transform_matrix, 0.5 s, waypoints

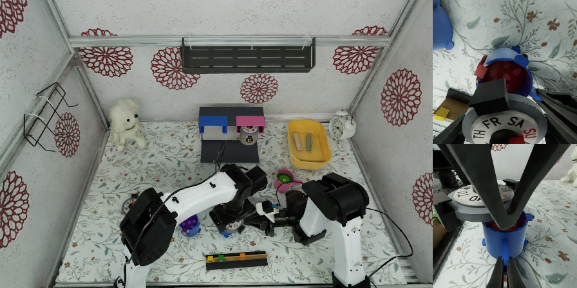R 239 -46 41, -1 99 -15, 100 1 -1, 7. L 217 8 98, -1 0 -100, 52 -86 -1, 78. Camera -124 62 897, 64 -1 -77, -2 -100 0
right matrix: 0.010 1.000 -0.008 0.239 0.155 0.006 0.988 -0.046 0.988 -0.011 -0.155 0.041; gripper: 0.007
left matrix: 0.856 0.518 -0.012 0.217 0.518 -0.856 0.000 0.008 -0.010 -0.006 -1.000 0.098; gripper: 0.078

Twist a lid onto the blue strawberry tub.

right matrix: 0.009 1.000 -0.006 0.239 0.155 0.004 0.988 -0.046 0.988 -0.010 -0.155 0.041; gripper: 0.000
left matrix: 0.861 0.509 0.003 0.235 0.509 -0.861 -0.005 0.017 0.000 0.006 -1.000 0.097; gripper: 0.037
